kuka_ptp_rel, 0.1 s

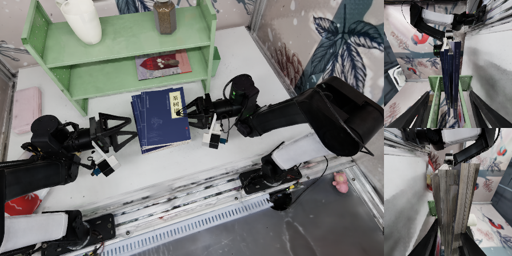R joints 22 77 14 62 -63 -90, 202 -62 189, 9 100 -1, 3 1 100, 29. L joints -14 79 16 63 76 91, 202 86 195, 0 -100 -1, -1 1 -100, 73. Camera -126 7 714, 47 -15 -87, -29 -96 0

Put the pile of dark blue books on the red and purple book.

R: PTP_REL {A1 -0.18, A2 0.38, A3 0.25, A4 0.21, A5 -0.43, A6 -0.02}
R: GRIP(0.0)
L: GRIP(73.0)
